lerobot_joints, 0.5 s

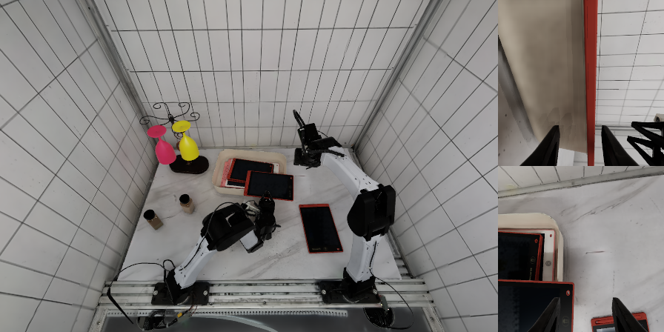R joints 18 113 106 -54 11 23, 476 -186 196, 51 -3 -86, -12 -99 -4, 49. L joints -57 133 52 76 -51 -92, 370 -26 75, 99 -11 -6, 6 -4 100, 39. Camera -119 51 892, 63 0 -77, -1 -100 -1
{"right_j1.pos": 17.6, "right_j2.pos": 112.8, "right_j3.pos": 106.3, "right_j4.pos": -54.1, "right_j5.pos": 11.1, "right_j6.pos": 22.6, "right_grip.pos": 53, "left_j1.pos": -56.8, "left_j2.pos": 132.9, "left_j3.pos": 51.8, "left_j4.pos": 75.7, "left_j5.pos": -50.5, "left_j6.pos": -91.8, "left_grip.pos": 42}

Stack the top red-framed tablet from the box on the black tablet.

{"right_j1.pos": 17.6, "right_j2.pos": 112.3, "right_j3.pos": 106.5, "right_j4.pos": -54.1, "right_j5.pos": 11.0, "right_j6.pos": 23.0, "right_grip.pos": 54, "left_j1.pos": -56.8, "left_j2.pos": 132.5, "left_j3.pos": 51.2, "left_j4.pos": 77.5, "left_j5.pos": -48.9, "left_j6.pos": -91.3, "left_grip.pos": 0}
